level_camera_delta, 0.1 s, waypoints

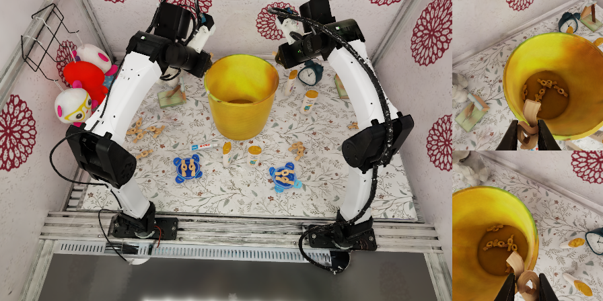R 163 578 640, -35 76 55, 87 4 49, 21. L -65 561 602, 41 71 57, 81 0 -59, 19. Camera 873, -1 87 49, 100 1 0

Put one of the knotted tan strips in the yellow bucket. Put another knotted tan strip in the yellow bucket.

R426520494500515508489 L563542525502493500493
